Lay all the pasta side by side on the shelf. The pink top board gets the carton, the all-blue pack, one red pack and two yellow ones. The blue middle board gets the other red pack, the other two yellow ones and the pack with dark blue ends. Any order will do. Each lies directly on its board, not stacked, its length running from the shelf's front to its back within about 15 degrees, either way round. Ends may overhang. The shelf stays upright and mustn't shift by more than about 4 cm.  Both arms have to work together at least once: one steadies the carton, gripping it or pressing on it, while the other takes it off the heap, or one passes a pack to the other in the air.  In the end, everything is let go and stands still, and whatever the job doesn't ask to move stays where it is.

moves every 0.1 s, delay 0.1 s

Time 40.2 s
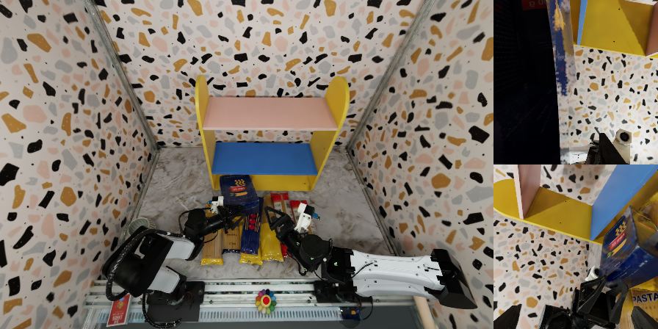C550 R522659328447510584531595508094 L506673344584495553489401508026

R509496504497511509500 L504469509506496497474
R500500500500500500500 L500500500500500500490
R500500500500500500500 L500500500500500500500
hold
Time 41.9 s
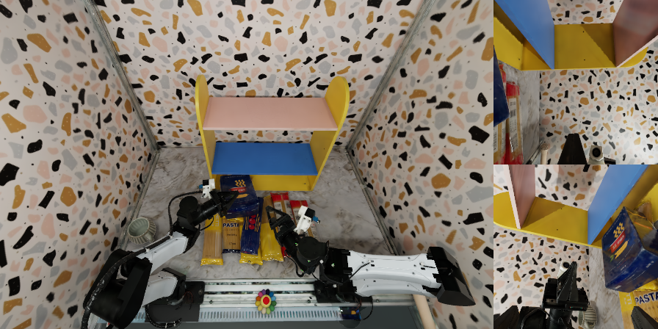C550 R522659329450511586528596504094 L498663352577497563499400496000

L478495503504499519500
L477494498503499519500
L476494494502500519500
L476494489501501519500
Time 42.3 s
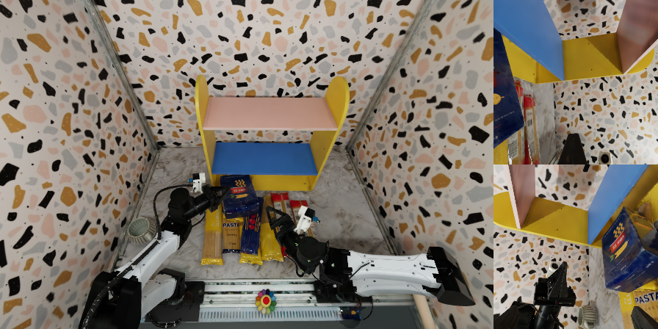C550 R522659329450511586528596504094 L490659354573505568514401492000

L476495484501502518500
L478495478500502517500
L480496473499503516500
L482495470499503515500
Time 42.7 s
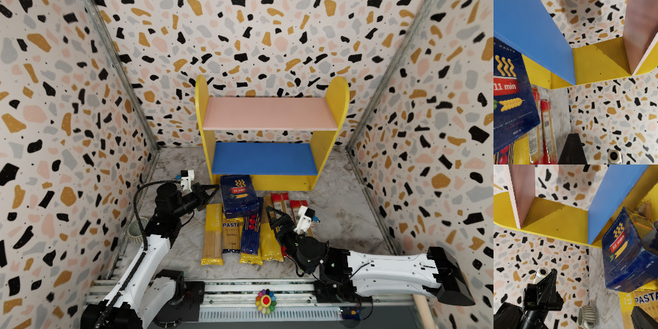C550 R522659329450511586528596504094 L481656351569514571529405490000

L484495468499504514500
L487496466499504513500
L490497464498505511500
L493497464498505510500
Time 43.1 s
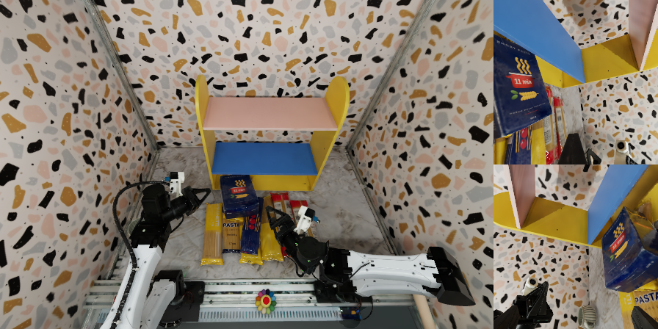C550 R522659329450511586528596504094 L475653344566520573539409490000

L496498465498505508500
L499498467499505507500
L500498471499505506500
L501499476498505505500
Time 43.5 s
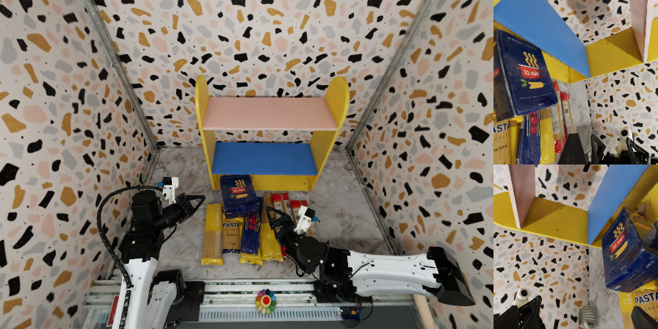C550 R522659329450511586528596504094 L473651336564524573546412489000

L502498481499505503500
L504498484500505502500
L505497487500505502500
L505496489501505501500
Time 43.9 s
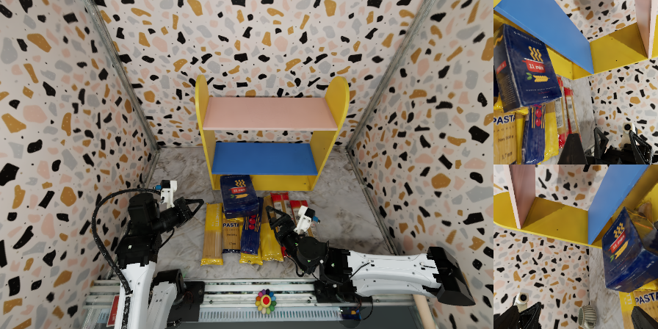C550 R522659329450511586528596504094 L472652334564527572547412490000

L504495491501505501500
L504494491501505501500
L504495493501504501500
L503498495
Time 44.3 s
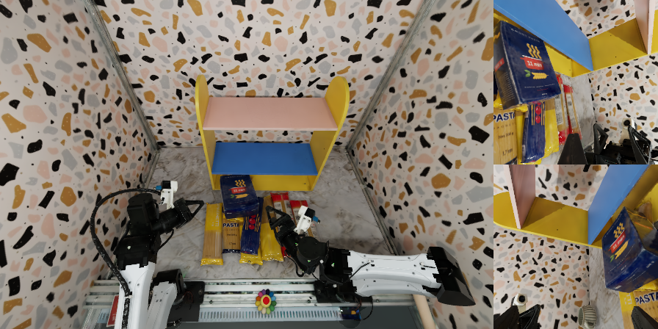C550 R522659329450511586528596504094 L473651332566526570548413488000

L502501497
hold
hold
hold
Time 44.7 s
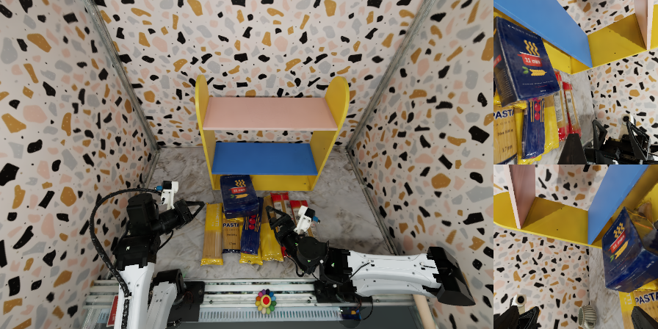C550 R522659329450511586528596504094 L473651331567527569548413488000

hold
R498503501499500501500
R491510506497502502500
R483522513493503504500
R475535520489506507500
R472544526487508511500
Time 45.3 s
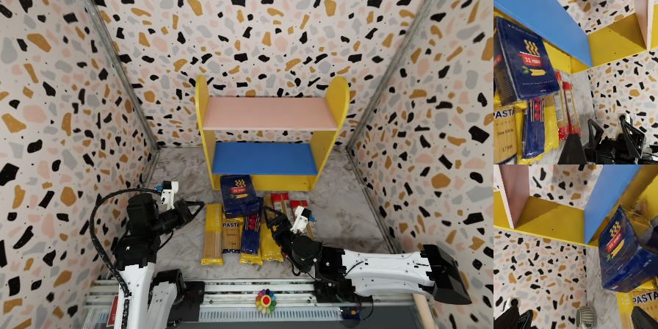C550 R518667332453517587531595498094 L473651331567527569548413488000

R472549527486509515500
R476550528486509518500
R481547526487509519500
R486538522490508519500
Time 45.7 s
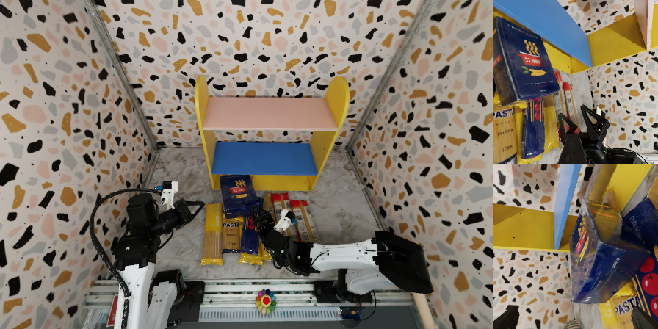C550 R511686341462528588525595481094 L473651331567527569548413488000

R490524515493506516500
R493509508496504513500
R496499503499502510500
R497497502500501507500
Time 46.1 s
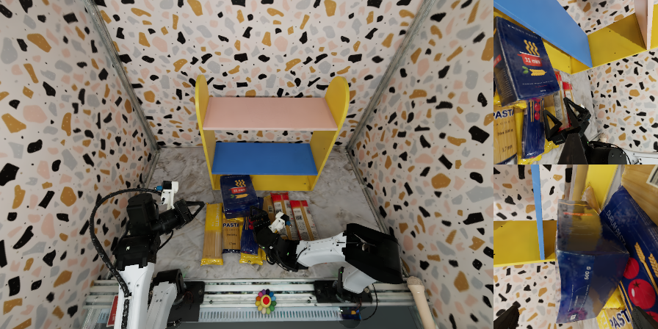C550 R509692345463529588514596474094 L473651331567527569548413488000

R500501501500501504500
R500503501
R501504501
R501505501
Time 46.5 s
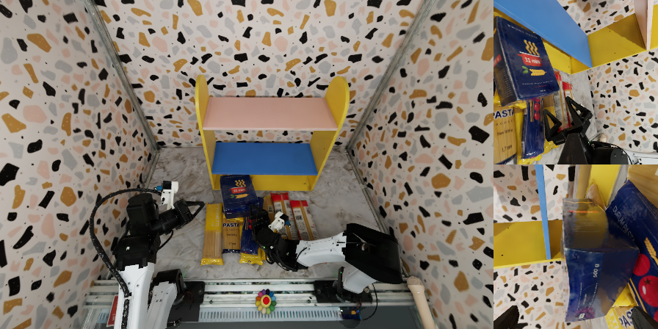C550 R509691345462527589510596475094 L473651331567527569548413488000

R502504500
R502504500
R502503500
R503503500
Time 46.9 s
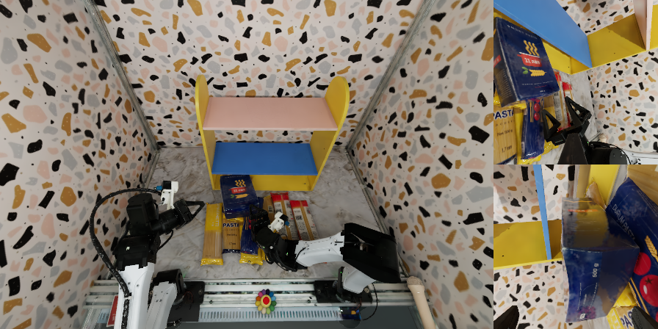C550 R508691345462527589509596474094 L473651331567527569548413488000

R503503500
R503503500
R502503499
R501502499
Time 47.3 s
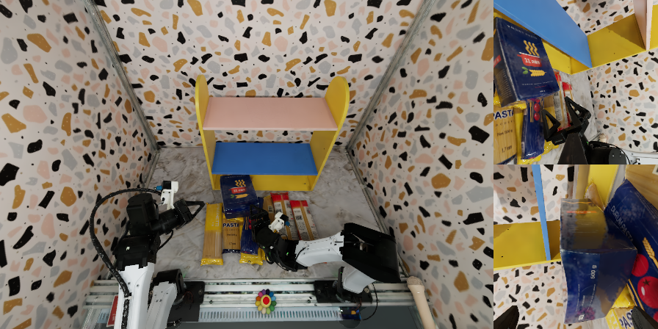C550 R509692345463527589510596474094 L473651331567527569548413488000

hold
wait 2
R500504502 L502505507501502504500
R499507504499500500500 L504510513502505509500
R498510507 L507517521504509515500
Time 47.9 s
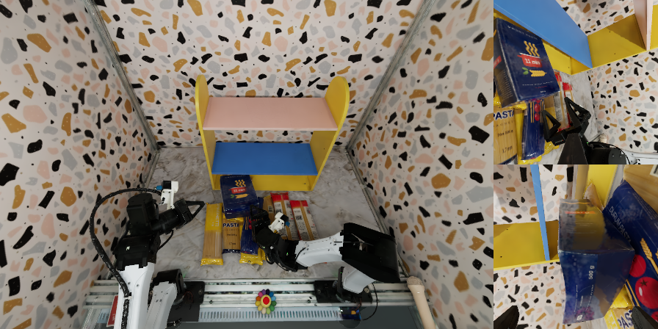C550 R509693345463528589510596474094 L474652332567528569549414486000

R498510508498500501500 L508522528505511520500
R496508507498499502500 L509524529507512523500
R494506506498498503500 L509522529509513524500
R493502504499498503500 L508521528510513525500
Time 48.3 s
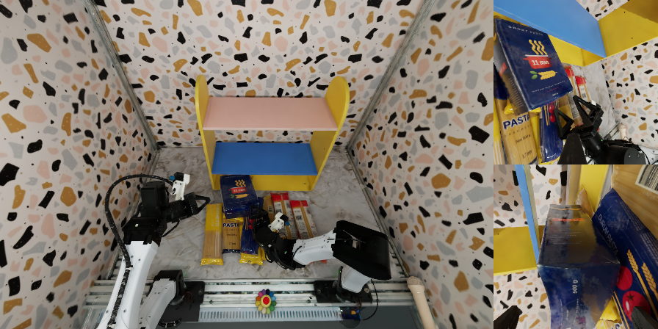C550 R510697348465530589511595472094 L477659340569540560562424479000

R494499502500498503500 L507521528511514525500
R494497501500499503500 L507522528511514525500
R495497501 L507522527510514525500
R495497501 L507522526510515525500
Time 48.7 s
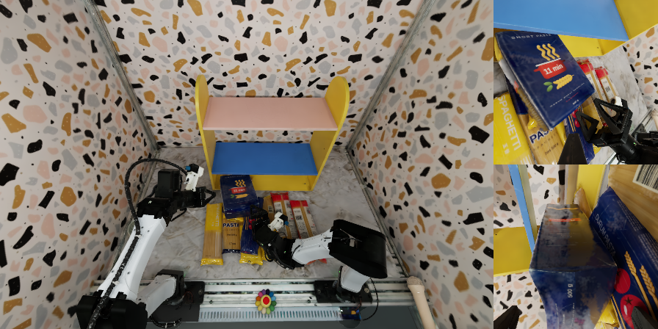C550 R509698348464530588510595472094 L480667349567552553573442465000

R495497501 L507523526509515525500
R495497501 L506525525508515525500
R495497501 L506526524507515526500
R497497501 L506527524506514526500
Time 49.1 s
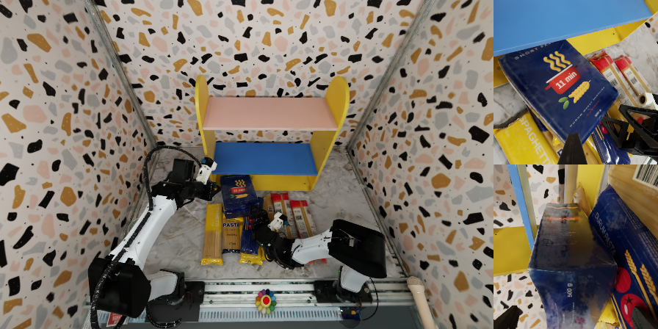C550 R509698348463530588510595471094 L483673359561562549578463449000

R498497501 L505529522505514526500
R499498501 L504530521504514526500
L503531521504514526500
L504532518503512522500
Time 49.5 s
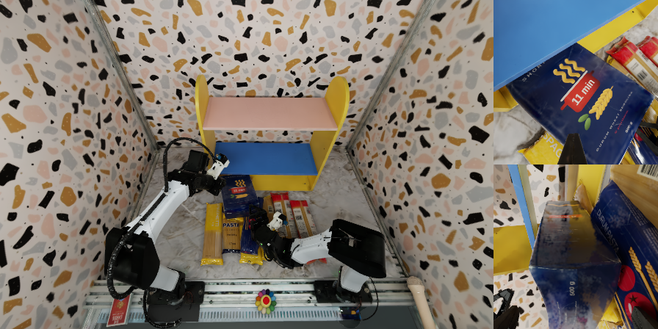C550 R508697348463530588509595471094 L486680368552572546576485437000

L504533513501509517500
L501527506500506512500
L502523506500504508500
L503519505500503505500
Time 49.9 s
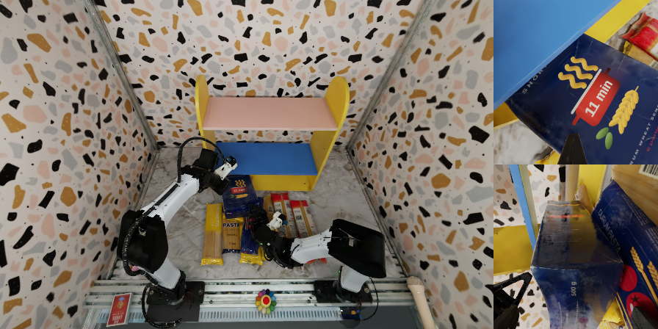C550 R508697349463530588509595471094 L486687372546578544573496432000

L505520504499502503500
L505521502499502503500
L503520500498501502500
L502521499497501502500
